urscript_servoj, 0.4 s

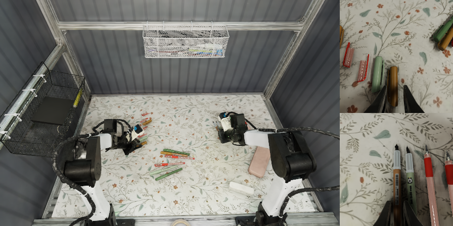R joints 7 107 55 0 -6 -8, 434 -227 15, 58 19 -79, 30 -95 -1, 20. L joints 3 105 53 -14 42 55, 375 217 28, 34 -64 -69, -88 -48 1, 27. Camera -134 61 877, 64 -1 -77, -2 -100 -1
servoj([0.1217, 1.8696, 0.9546, -0.0052, -0.0963, -0.1373]) # right
rq_move(201) # right
servoj([0.0607, 1.8381, 0.9297, -0.2414, 0.7271, 0.9539]) # left
rq_move(184) # left

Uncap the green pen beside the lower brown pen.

servoj([0.1300, 1.7799, 0.9944, -0.1208, -0.1289, -0.1828]) # right
rq_move(205) # right
servoj([0.0711, 1.8536, 1.1208, -0.5343, 0.8004, 1.2112]) # left
rq_move(180) # left
